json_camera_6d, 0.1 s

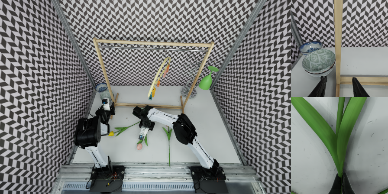R 13 247 933, 4 64 77, -93 -27 27, 4. L -269 48 948, 4 -69 72, 100 3 -3, 46. Camera 902, 0 -62 -78
{"right": {"position": [0.013, 0.247, 0.933], "rotation": [-0.375, 0.722, -0.581, -0.926, -0.267, 0.266], "gripper": 0.004}, "left": {"position": [-0.269, 0.048, 0.948], "rotation": [-0.002, -0.725, -0.688, 0.999, 0.028, -0.033], "gripper": 0.046}}

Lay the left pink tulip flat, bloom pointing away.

{"right": {"position": [0.046, 0.218, 0.899], "rotation": [-0.496, 0.681, -0.539, -0.868, -0.375, 0.326], "gripper": 0.000}, "left": {"position": [-0.269, 0.049, 0.948], "rotation": [-0.002, -0.725, -0.688, 0.999, 0.028, -0.033], "gripper": 0.046}}
